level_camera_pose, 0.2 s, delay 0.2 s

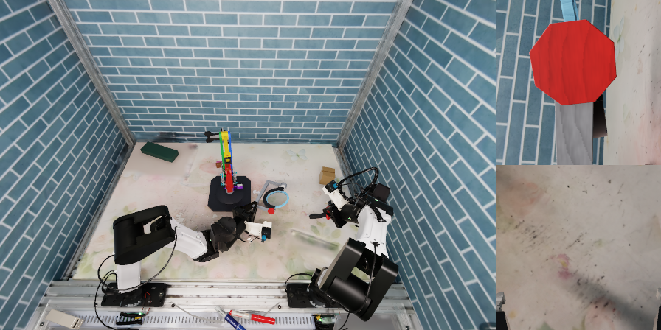R 308 726 411, -33 76 56, 83 -5 56, 25. L 34 721 422, 58 9 81, 7 98 -16, 12. Camera 861, 1 76 65, 100 -1 0
R577682353467576556583495556025 L508680355558509581507598484012

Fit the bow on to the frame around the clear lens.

R561674352436565540560510579013 L508680355558509581507598484000
